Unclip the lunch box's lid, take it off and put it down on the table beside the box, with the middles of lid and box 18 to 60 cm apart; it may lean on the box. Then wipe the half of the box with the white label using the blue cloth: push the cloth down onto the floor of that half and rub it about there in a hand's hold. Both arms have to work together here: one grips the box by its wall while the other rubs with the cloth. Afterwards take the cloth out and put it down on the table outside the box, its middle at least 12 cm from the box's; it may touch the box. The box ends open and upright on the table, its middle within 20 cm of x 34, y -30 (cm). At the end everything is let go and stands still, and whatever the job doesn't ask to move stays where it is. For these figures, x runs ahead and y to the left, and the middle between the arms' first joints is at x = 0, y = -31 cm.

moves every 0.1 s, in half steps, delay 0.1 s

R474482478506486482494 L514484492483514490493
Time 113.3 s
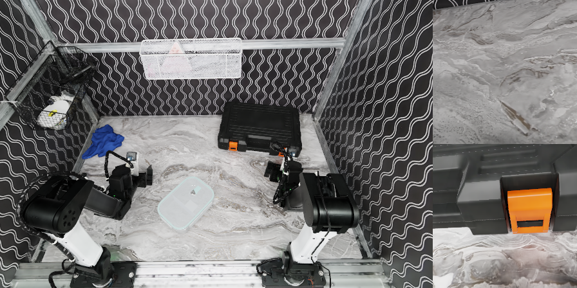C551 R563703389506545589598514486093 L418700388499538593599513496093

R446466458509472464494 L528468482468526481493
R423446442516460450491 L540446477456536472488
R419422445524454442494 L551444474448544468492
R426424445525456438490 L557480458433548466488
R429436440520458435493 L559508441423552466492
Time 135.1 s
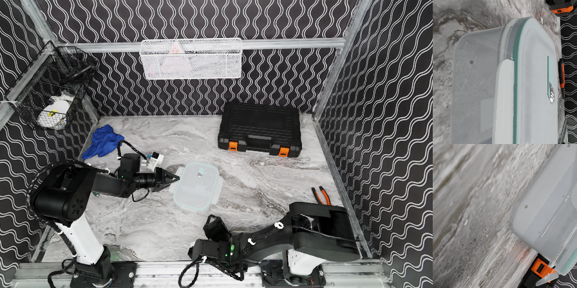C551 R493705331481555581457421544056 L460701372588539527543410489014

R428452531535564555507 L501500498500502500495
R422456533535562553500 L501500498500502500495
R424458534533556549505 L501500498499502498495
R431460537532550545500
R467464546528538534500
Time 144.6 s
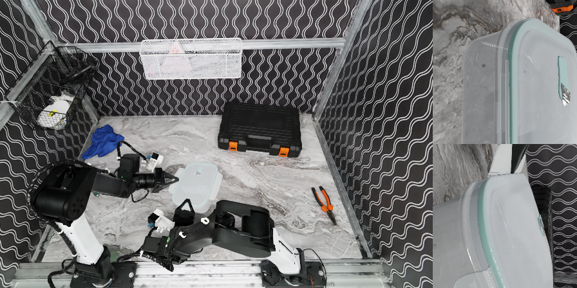C551 R470698343508528596520406526049 L459701371588539526542410491002

R534554497486498471494 L501494504
R534554497486498471494 L501496504
R534554497486498471494 L501496504
R534554497486498471494 L501496504
R534552497486498471494 L501496504
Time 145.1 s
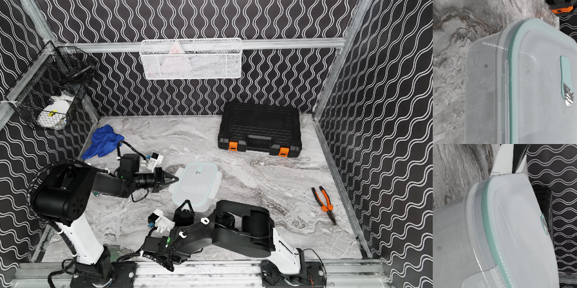C551 R470698343508528596520406526041 L459701372588539527542410491002

R532548498486498471494 L501496502
R528542497487498474494 L499496502
R522534498487500481494
R518526499488500487494
R514520498491500488495 L496498501
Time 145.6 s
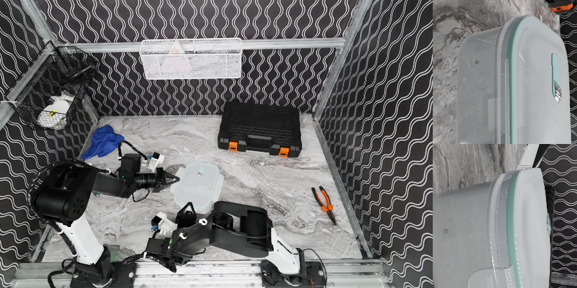C551 R473702343509529595513405528036 L460701371588539526543410489002

R512516497492500492495 L499498502
R507512496494500493507 L499498502
R505510497495500495500 L497496503
R503506497 L497498503
R501504498 L495498505
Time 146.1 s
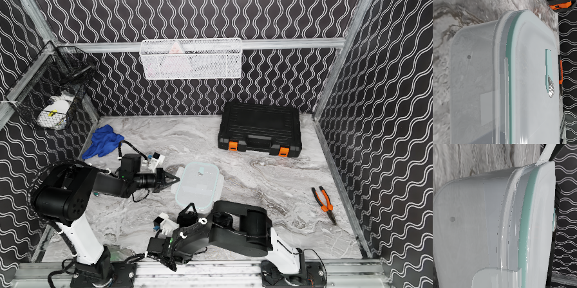C551 R474704343511532594509405531035 L460701371589538525542410489002

L495500505
R498504492485500506500 L495500505
R494504485470500510500 L495500505
R493504479457500515500 L495500505
R491502475445500520500 L496500507
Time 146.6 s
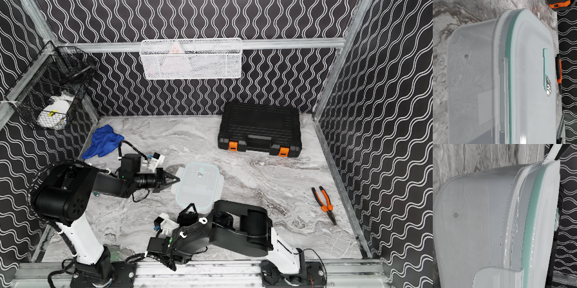C551 R475704343511536593508407535035 L460700371589538525542410489002

R489500472438500522500 L496500507
R488500470436500523500 L496500507
R488498468434500525500 L496500507
R486496469434500525500 L496500507
R487498472448500522507 L496500507
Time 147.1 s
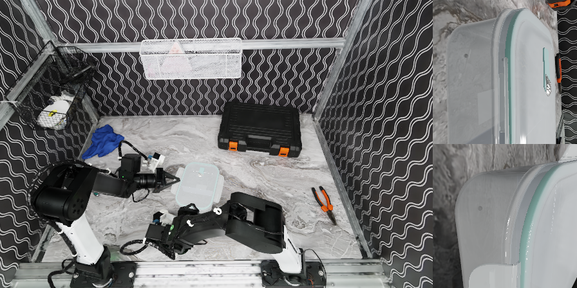C551 R474704341509562578516422561038 L460700371589538524542410489002

R487500474465498517500 L496500507
R487500481478498512500 L496500507
R487502483486498510500 L496500507
R487502483486498510500 L496500507
R487502483488498509500 L496500507
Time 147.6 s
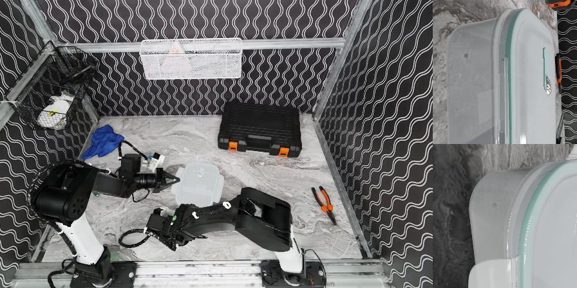C551 R474703340506572569520432570037 L460700371589538524542410489002

R487502483488498509500 L495498505
R487502483488498509500 L495500505
R496500491495492505517 L497498505
R502498499503488503517 L497498505
R508496508511484503510 L497500505
R507486519519484503500
R501488518531488500500
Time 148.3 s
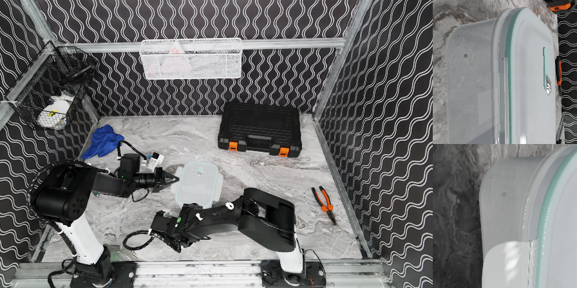C551 R477705340505572569515431571053 L460700371589538526542410490002

R492488519543492499500
R488486516551494499495 L503500497
R481484513558496499495 L505500497
R478482510545496505494 L505500497
R474480505529498509494 L505500497
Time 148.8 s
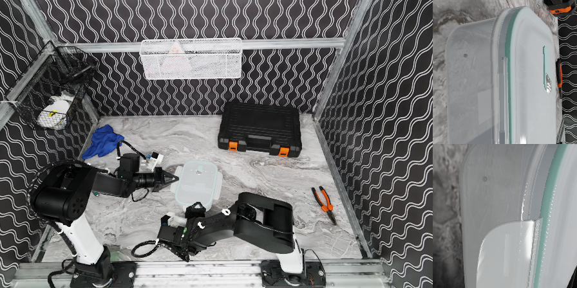C551 R480705342506556583507417555050 L459700372588538527542410490002

R472476497516498514494 L505496497501502502535
R471474491510498514494 L505494497501502502535
R470474489508498514494 L487486497486508495534
R465472486506496517494 L469476500474514488512
R463474487507496519494 L464464497462520481511
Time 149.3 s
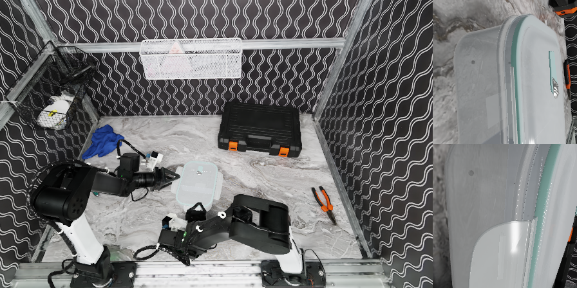C551 R481704343508547588503412547040 L458701373587541528545412487041

R462476487505496519494 L471466483451526478505
R460466490503496520494 L494474460438532475500
R460456490503496520494 L505480447427534474500
R458444490504496522495 L510472442424532470500
R457434493504496524494 L508462442422530471500
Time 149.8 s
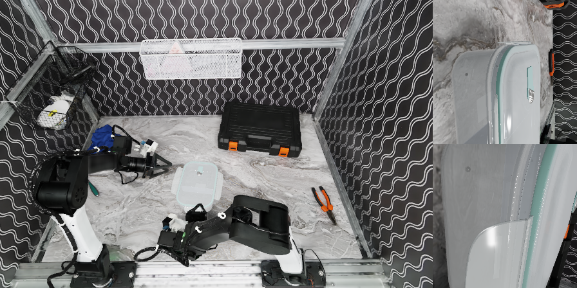C551 R482703342510546588500411547031 L451693381591539511540409493051

R456426499505496528494 L508468442435520474500
R456418507508496529494 L508474444446510477500
R456416514510496530494 L509478448456502481500
R455420518510496530494 L509480464462498483500
R456424520510498530494 L508482477469496485500
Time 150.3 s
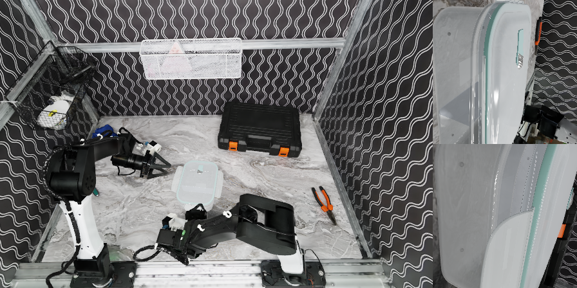C551 R482700342510548587498413549021 L451691376593535494535407505051

R457432515510498530494 L510484481471496485500
R456432514512498530494 L509486485474496486500
R454428514512496530494 L506492490479496489500
R455426518512498530495 L504496493484498494500
R456424520512498532495 L503496497491500498500
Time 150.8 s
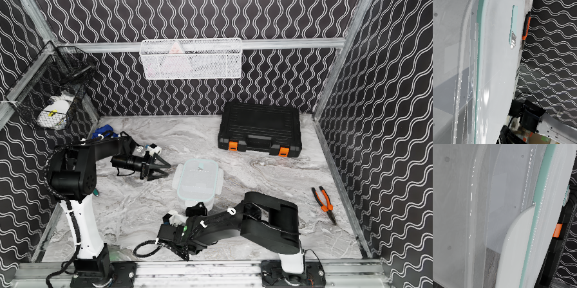C551 R483698344510549587496413549011 L452689374595529491530406516051

R455428516512498532495
R453432510512498532495
R453436508512498532495
R453436508512498532495
R453438508512498532495
